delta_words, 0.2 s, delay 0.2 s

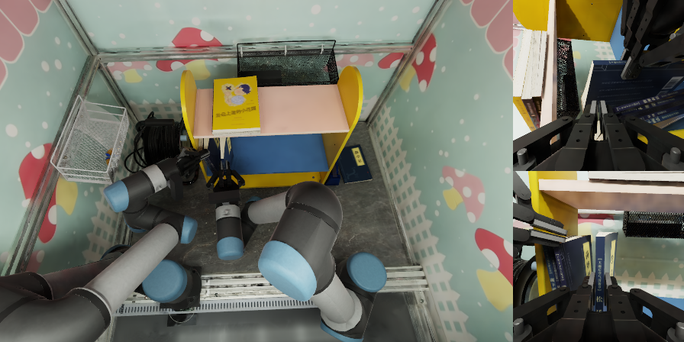R -99 786 445, -12 2 99, 99 -4 12, 9. L -163 732 459, 71 27 65, -16 96 -23, 4. Camera 1075, 1 88 48, 100 -1 0

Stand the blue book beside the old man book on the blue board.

R left 2 down 7 away 20 tipaway 1 close 9 L right 1 down 6 tipaway 0 close 1
